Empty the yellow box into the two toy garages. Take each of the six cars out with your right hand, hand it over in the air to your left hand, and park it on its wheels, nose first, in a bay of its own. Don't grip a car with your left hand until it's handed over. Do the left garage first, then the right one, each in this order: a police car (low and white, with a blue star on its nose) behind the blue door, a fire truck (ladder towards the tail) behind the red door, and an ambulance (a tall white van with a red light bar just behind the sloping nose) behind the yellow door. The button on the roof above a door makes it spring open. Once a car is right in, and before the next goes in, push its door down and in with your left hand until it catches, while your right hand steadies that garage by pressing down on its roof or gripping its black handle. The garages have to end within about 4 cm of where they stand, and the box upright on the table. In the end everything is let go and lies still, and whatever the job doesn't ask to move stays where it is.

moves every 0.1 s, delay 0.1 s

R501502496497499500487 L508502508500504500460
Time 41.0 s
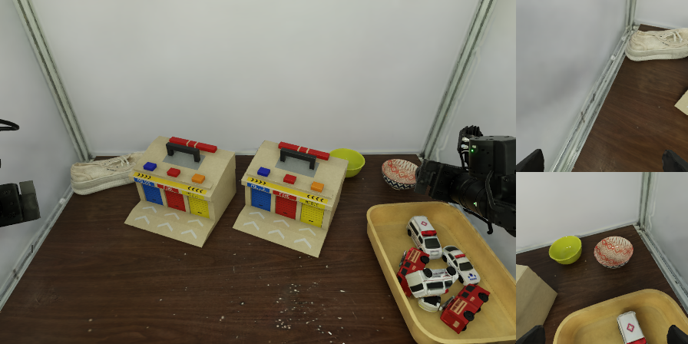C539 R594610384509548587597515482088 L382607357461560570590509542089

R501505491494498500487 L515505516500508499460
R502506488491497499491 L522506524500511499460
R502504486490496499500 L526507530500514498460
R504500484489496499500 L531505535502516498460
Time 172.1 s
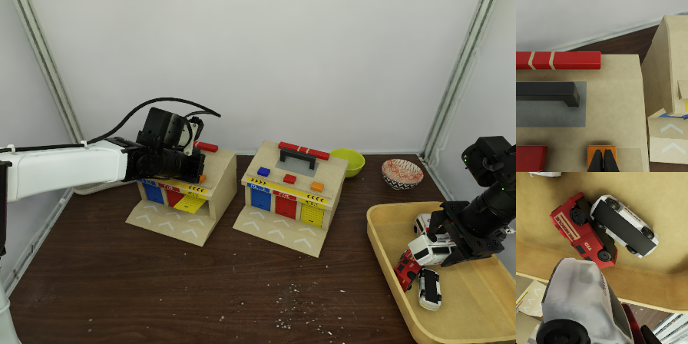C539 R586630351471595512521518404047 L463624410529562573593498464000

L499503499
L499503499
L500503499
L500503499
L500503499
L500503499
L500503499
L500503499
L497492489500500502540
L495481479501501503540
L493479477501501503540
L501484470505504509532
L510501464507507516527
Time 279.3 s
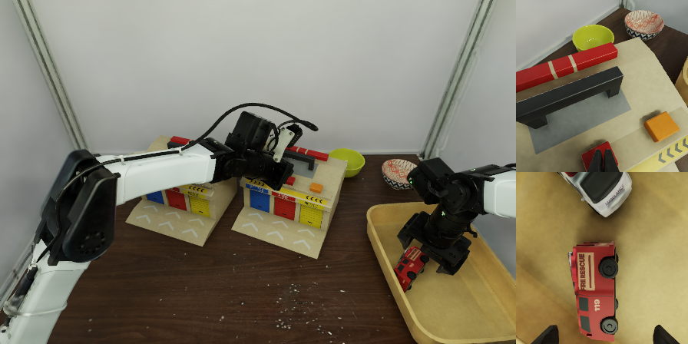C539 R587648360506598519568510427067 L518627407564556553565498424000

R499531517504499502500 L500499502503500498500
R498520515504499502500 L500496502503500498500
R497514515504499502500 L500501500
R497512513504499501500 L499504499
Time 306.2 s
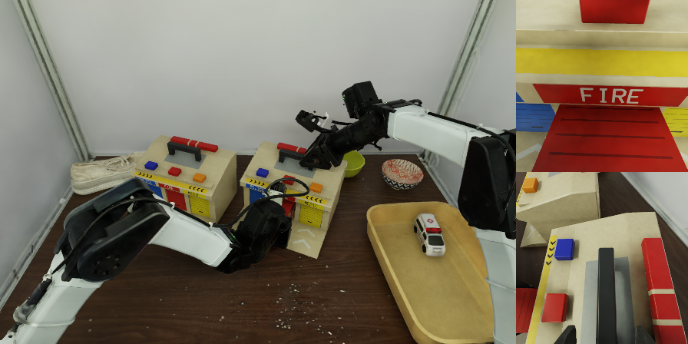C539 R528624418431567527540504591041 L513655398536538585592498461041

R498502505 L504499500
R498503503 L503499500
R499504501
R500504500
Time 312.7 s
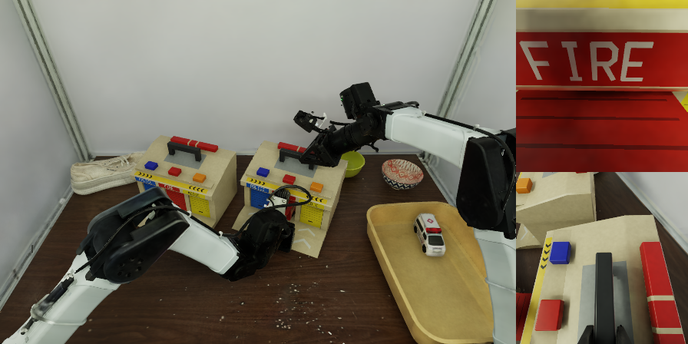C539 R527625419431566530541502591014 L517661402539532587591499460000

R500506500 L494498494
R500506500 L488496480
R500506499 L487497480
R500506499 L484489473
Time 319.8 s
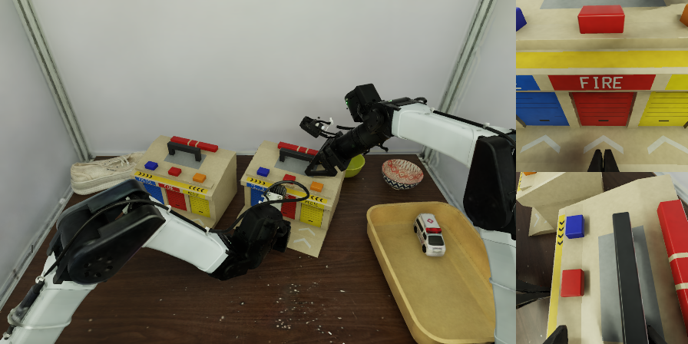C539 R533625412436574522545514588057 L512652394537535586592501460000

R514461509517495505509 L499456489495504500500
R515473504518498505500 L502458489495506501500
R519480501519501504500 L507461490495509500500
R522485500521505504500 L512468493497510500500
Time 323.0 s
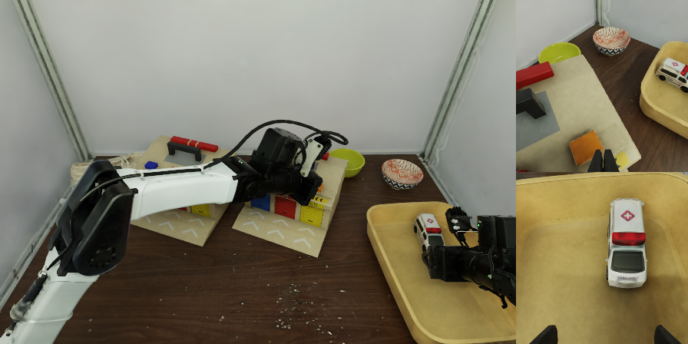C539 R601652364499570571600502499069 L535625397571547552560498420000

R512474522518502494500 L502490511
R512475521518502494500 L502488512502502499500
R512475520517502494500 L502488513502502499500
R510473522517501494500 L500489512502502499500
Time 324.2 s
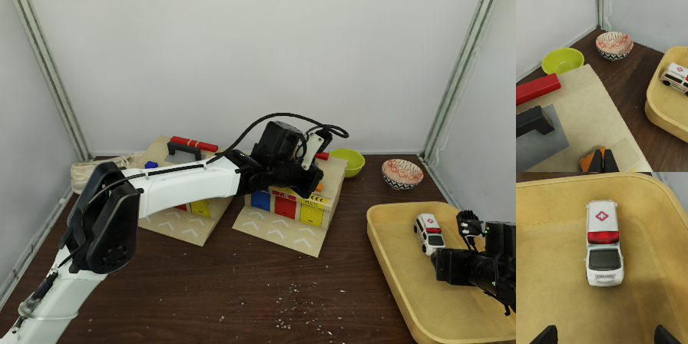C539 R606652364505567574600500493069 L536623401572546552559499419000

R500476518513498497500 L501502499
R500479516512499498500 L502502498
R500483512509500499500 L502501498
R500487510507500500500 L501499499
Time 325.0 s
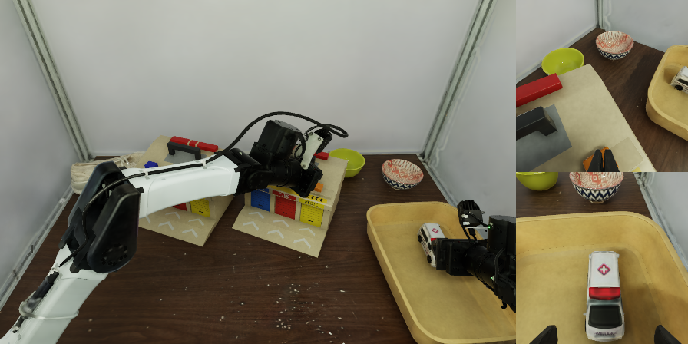C539 R606646369506558581600497495069 L535624402572547551559499419000

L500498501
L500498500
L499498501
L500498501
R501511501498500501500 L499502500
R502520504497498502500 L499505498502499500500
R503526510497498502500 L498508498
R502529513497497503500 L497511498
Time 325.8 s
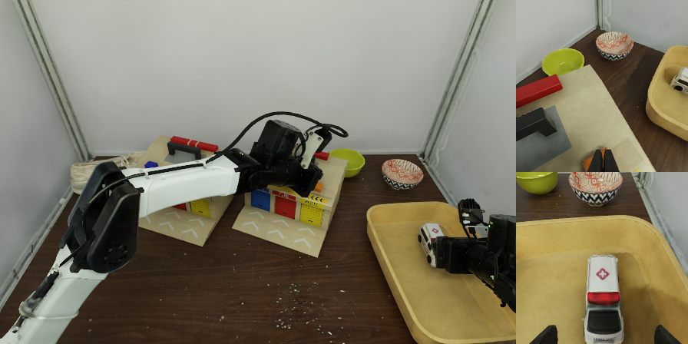C539 R607650370506560580600499494069 L535624402572546552559499419000

R499521518500497501500 L497512498
R498512523504497501500 L498507499
R498500521507497500500 L499503499
R498498522507497499500 L498506499
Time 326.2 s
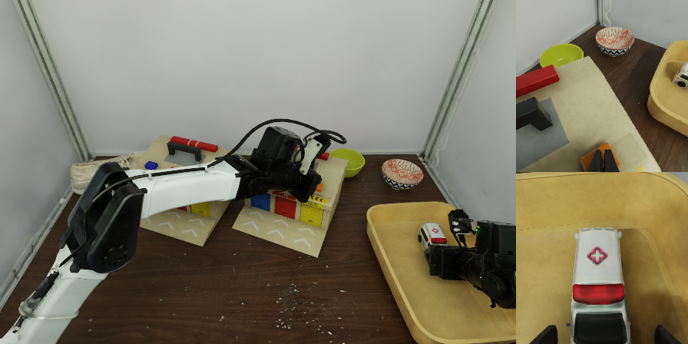C539 R607660373504566575600500494069 L535627402572547551559499419000

R499494524507497499500 L498509498
R499496524506498499500 L498511498
R499495522506498499500 L498510498
R499491518506498499500 L498510498
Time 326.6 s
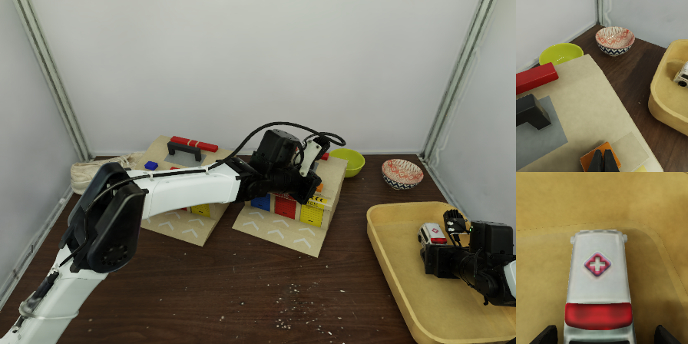C539 R607663377504565576600500495069 L535628402572546552559499419000

R498489514506498499500 L497513498
R498489512505498499500 L497516497
R498491510504498499500 L497515497
R498493509503498499500 L497517496
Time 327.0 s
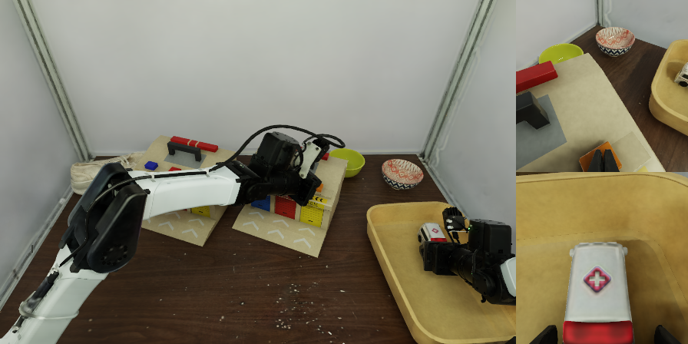C539 R607662378504563578600500495069 L535629402573545552559499419000

R498494508502498499500 L496518496
R498494507 L496518496499500503500
R499496504 L495518495498500504500
L495518495498500504500
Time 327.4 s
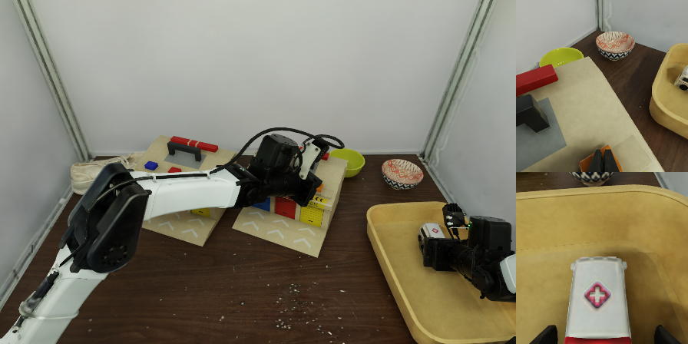C539 R608660380504561579600500495069 L536629402574542553559499419000

L495518495498500504500
L495518495498500504500
L495517495497500505500
L495517495496500505500
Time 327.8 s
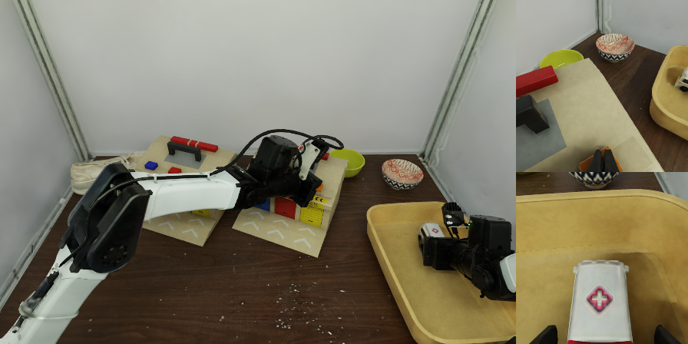C539 R607660381503561579600500496069 L536630402574540554558500419000

L495517495496500506500
L495516494496500506500
L495516495496499506500
L495516495496499505500
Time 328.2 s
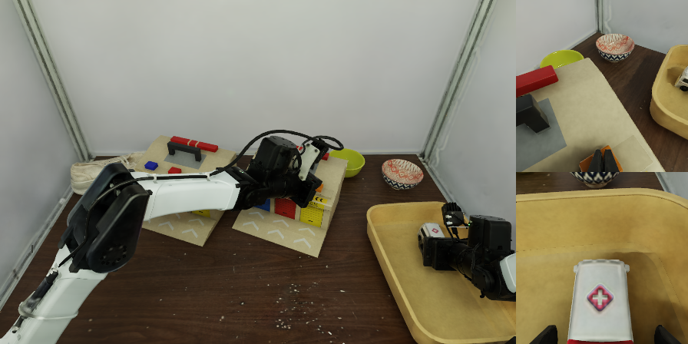C539 R607661380503561579600500497069 L535630402574541553558500419000

L497514496497499504500
L498512497497500503500
L499510498498500502500
L499510498498500502500
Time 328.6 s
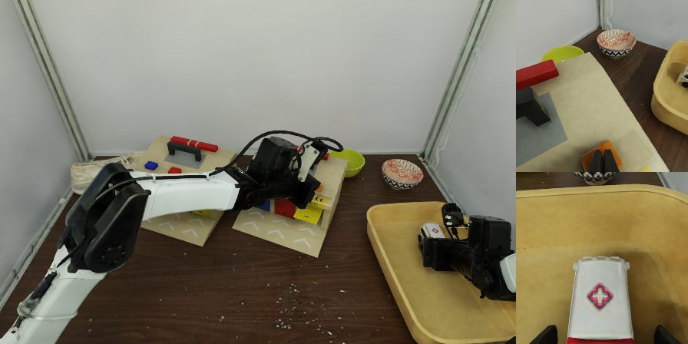C539 R607661380503562579600500497069 L535631402573542554559501419000

L500509498
L500508498
L500508498
L500508498
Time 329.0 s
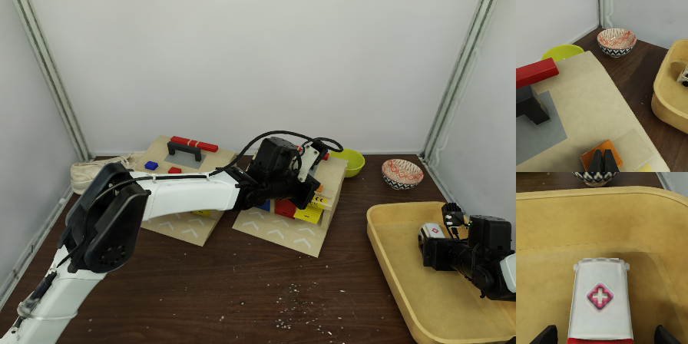C539 R607661380503561579600500497069 L535631401573543554559501419000

L500507498
L500507499
L500507499
L500507499
L500506499
L500506499
L500506499
L500506499
L500506499
L500506499
L500506499
L500506499
L500505499
L499506499
R500500500500500501460 L500497500
R500500500500500501460 L500488501
R500500500501500500460 L500485501
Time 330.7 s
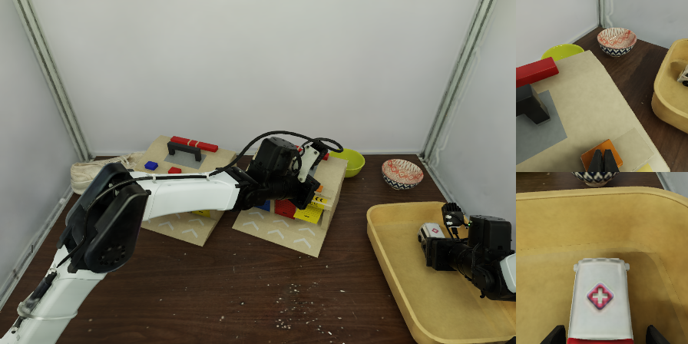C539 R607661380503561579600500497050 L535631401572543554559501419000

R499500500500500500460 L500483501
R499500500500500500460 L501481502
R500500500500500500460 L502479503
L503479503
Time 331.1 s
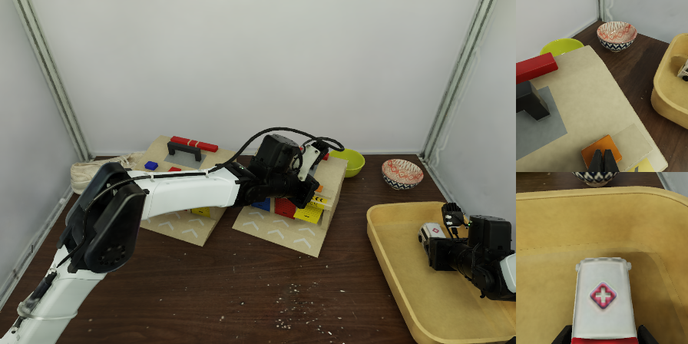C539 R607661380503561579600500497044 L534631401571548552559500419000

L503478504502500497500
R500491500 L504478504503500496500
R500481500 L504477504503500496500
R500470500 L504477505504500496500
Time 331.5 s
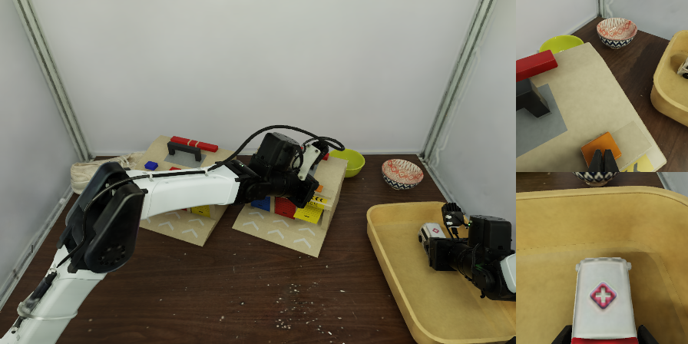C539 R607659380503561579600500497044 L534631401570549552559500419000

R499465502 L504476505504500495500
R497467499 L505474505504500495500
R496473495495500501490 L505473505504500495500
R495476493493500501490 L505472505504500495500
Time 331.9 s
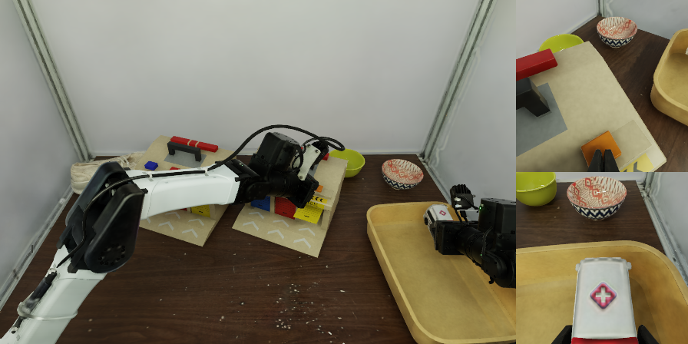C539 R607646382503556583600500497044 L534631400570550551559500419000

R494478493493501501490 L505471505504500495500
R495483494493501501490 L505471505505500494500
R496487494494501500490 L505470506505500494500
R498491494494502500490 L506470506505500494500
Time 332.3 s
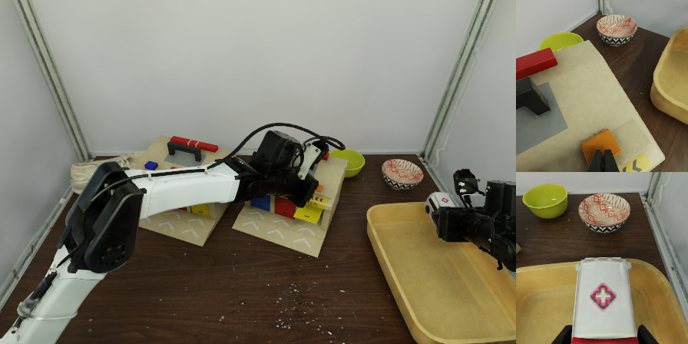C539 R605636382501557582600501499044 L533631400569551551559500419000

R499492495495502500490 L506469506505500494500
R500491497496502500490 L506468506505500493500
R501491498497503500490 L506469506506500493500
R501491499498503499490 L507468507506500493500
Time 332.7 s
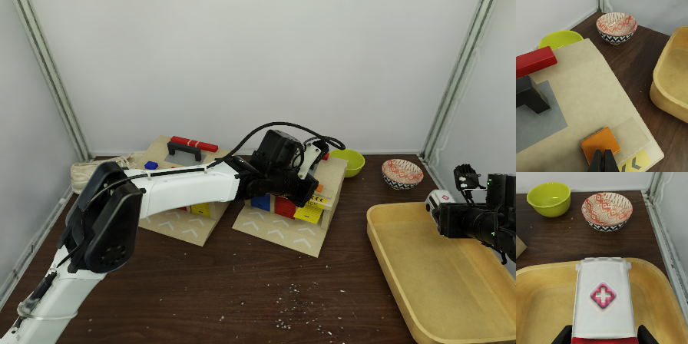C539 R604633381500560580600501499044 L533631399569553550559500419000

R500490499 L507465509507500491500
R500489500 L507461512508499490500
R501490500 L507461512508499490500
R502493500 L507462512508499490500
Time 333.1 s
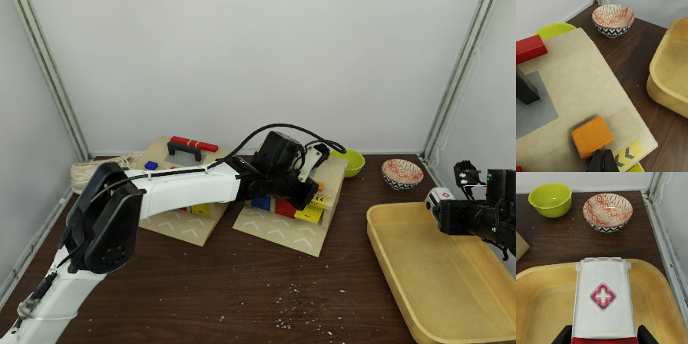C539 R603631380501561580600500499044 L533632398568555548558499419000

R503496500 L507462512508499490500
R503498500 L507462512508499490500
R503497501 L507462512508499491500
R503497502 L507463512508499491500
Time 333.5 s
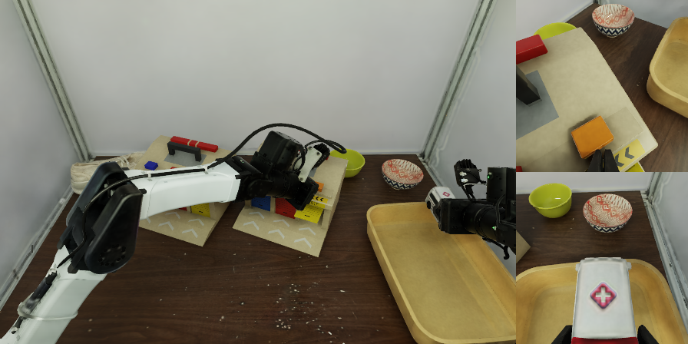C539 R603630380501561579600500498044 L533632398568555548558499419000

R502497502 L507463511508499490500
R501498501 L507465510508499491500
R501500501 L506470508507500491500
R500501500 L506472506507500492500
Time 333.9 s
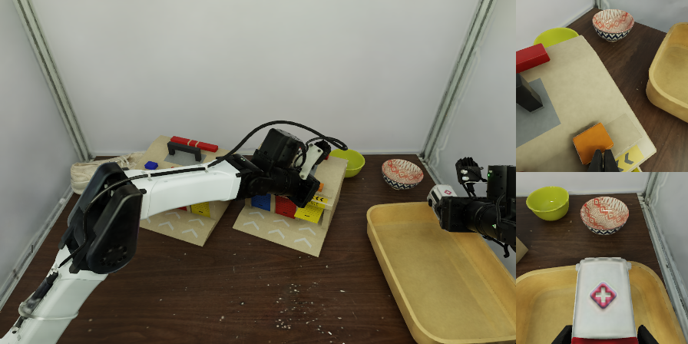C539 R603629380503561580600500497044 L534630399569553549558499419000

L505476505506500493500
L503481503504500495500
L501486501502500497500
L499490500
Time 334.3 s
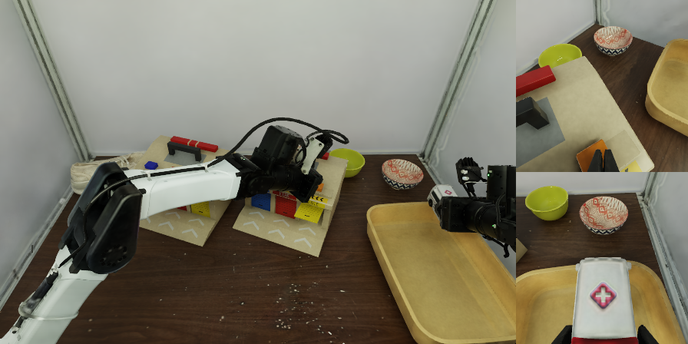C539 R604629380503561579600500496044 L536626400572547551558500419000

L498492500
L499492499
L499493499
L498493500
L498495500
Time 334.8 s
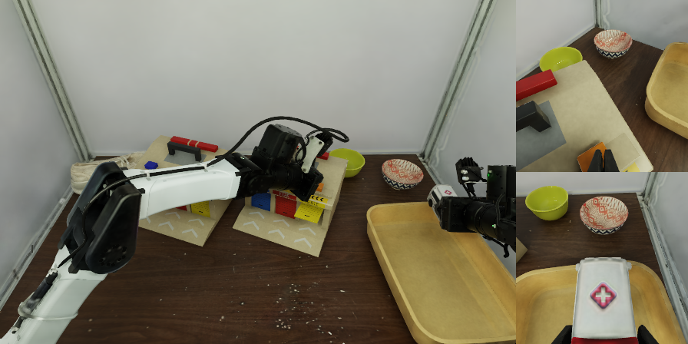C539 R603629380503561579600500496044 L536625400572546551558500419000

hold
L499502500
L499505500
L500505500
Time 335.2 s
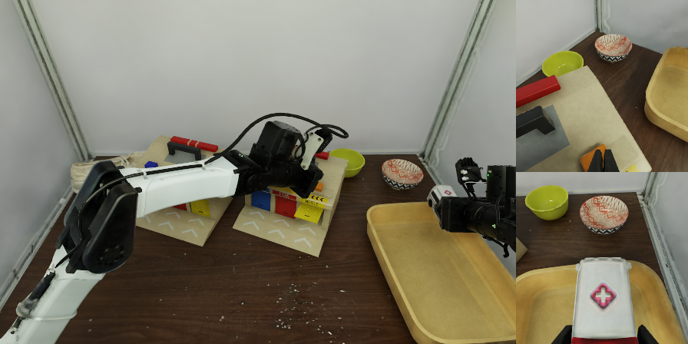C539 R603630380503561579600500496044 L535623401572545552558500419000

L500505500
L500505500
L500505500
L500505499
L500504500
L500504500
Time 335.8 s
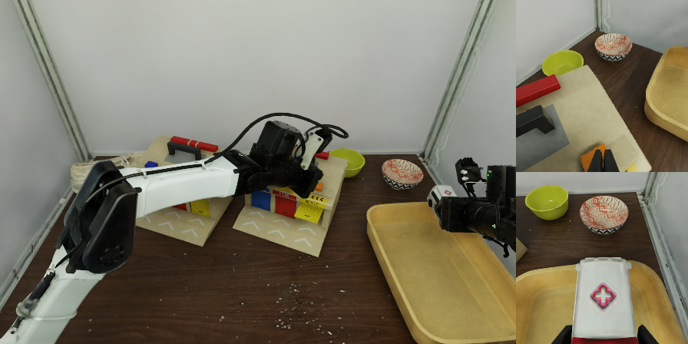C539 R603630380503561579600500496044 L535623401572546552558500419000

L500504500
R489498499500491500490 L498497495500500501540
R477495497500483500490 L496491491500500501540
R466493496500476500490 L494487486500501500540
R459491495500471500490 L491481481501501500532
R456490493500469500490 L487482476501504499527
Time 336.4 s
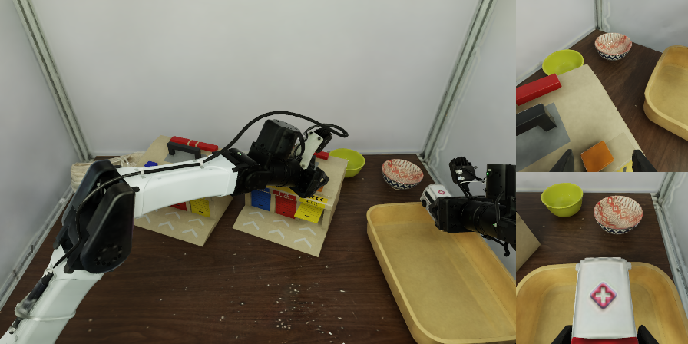C539 R597629380491561578599500511044 L534621399572546552558500419055

R456490492500468500490 L486485473501507499515
R455492491500468500490 L487493470502511498500
R455494490499467500490 L489496470502514497500
R455497490499467500490 L490498470503516497500
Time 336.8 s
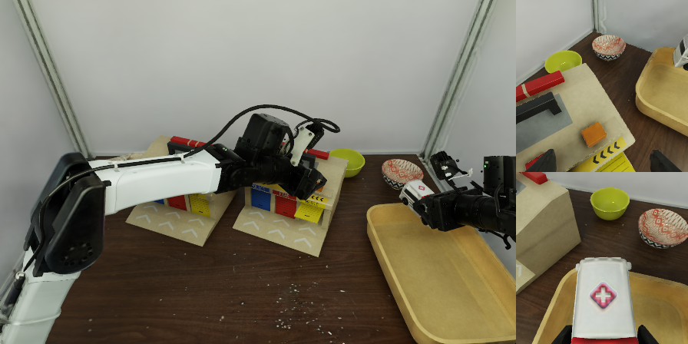C539 R588625379473561575594500534044 L529616393574546549556499417070

R455497489499467500490 L491496470504517496500
R455496488499467500490 L490494471505517496500
R455495487499467501490 L488493472506517496500
R456494487500467501490 L489493471506517496500
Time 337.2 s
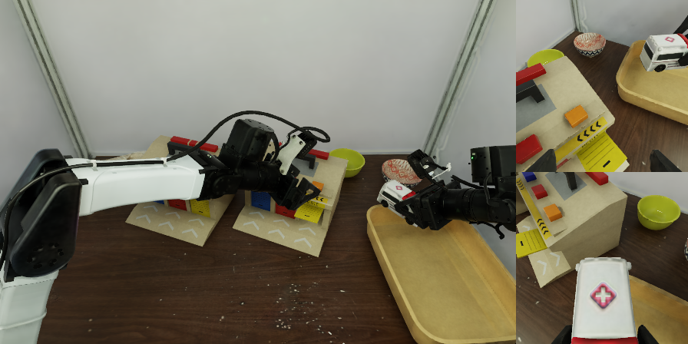C539 R576623378454562564581500559044 L525616385580544540545498411070

R457494486499467501490 L489494470505517496500
R457495484499466501490 L488496469505518496500
R457494484499466502490 L488498469505518496500
R458495482499467502490 L487499469505518496500
